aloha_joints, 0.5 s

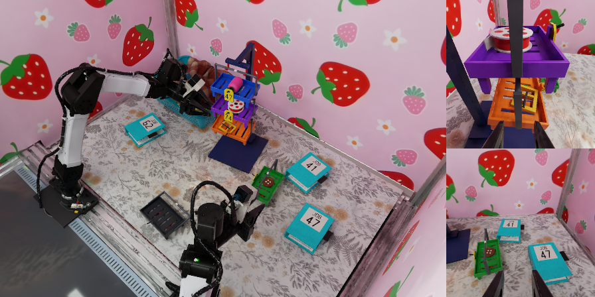R joints 28 24 20 -7 33 6, 252 -274 228, 98 -9 -17, -10 -100 0, 29. L joints -8 117 82 1 67 31, 464 88 194, 20 -96 -21, -98 -21 0, 31. Camera -173 -534 1025, 49 43 -76, 65 -76 -1
[-0.146, 2.038, 1.434, 0.022, 1.172, 0.547, 0.32, 0.497, 0.417, 0.342, -0.123, 0.578, 0.103, 0.31]

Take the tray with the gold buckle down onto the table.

[-0.185, 2.055, 1.431, 0.091, 1.115, 0.489, 0.31, 0.497, 0.417, 0.342, -0.123, 0.578, 0.103, 0.32]
